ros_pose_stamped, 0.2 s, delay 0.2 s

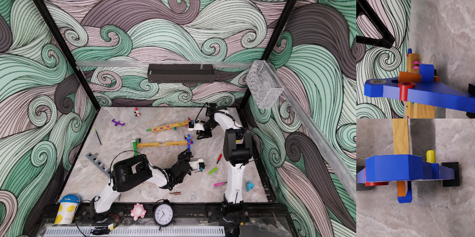R 409 -187 96, 0 46 -89, 100 2 0, 36. L 308 -119 75, 92 -33 -21, -25 -7 -97, 30. Camera -134 -53 896, 65 -1 -76, 0 -100 1
right_pose: {position: {x: 0.4090, y: -0.1868, z: 0.0964}, orientation: {x: -0.680, y: -0.694, z: -0.168, w: 0.168}}
right_gripper: {position: 0.0358}
left_pose: {position: {x: 0.3084, y: -0.1194, z: 0.0747}, orientation: {x: -0.493, y: 0.602, z: -0.540, w: 0.320}}
left_gripper: {position: 0.0305}

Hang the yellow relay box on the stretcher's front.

right_pose: {position: {x: 0.4136, y: -0.2419, z: 0.0988}, orientation: {x: -0.715, y: -0.678, z: -0.118, w: 0.126}}
right_gripper: {position: 0.0463}
left_pose: {position: {x: 0.3084, y: -0.1194, z: 0.0747}, orientation: {x: -0.494, y: 0.601, z: -0.540, w: 0.320}}
left_gripper: {position: 0.0309}
